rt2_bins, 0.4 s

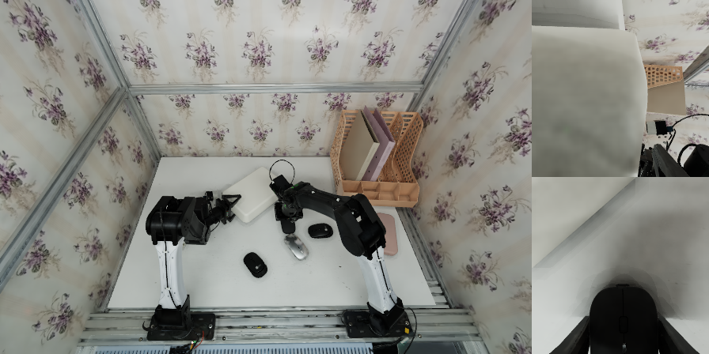R 393 -46 19, 25 2 -97, 8 -100 0, 56. L 445 157 43, 64 -74 -20, 14 -14 98, 64. Camera -127 49 895, 64 -1 -77, -1 -100 0

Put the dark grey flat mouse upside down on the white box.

0 127 128 143 131 127 127 143 130 125 129 149 145 129 23
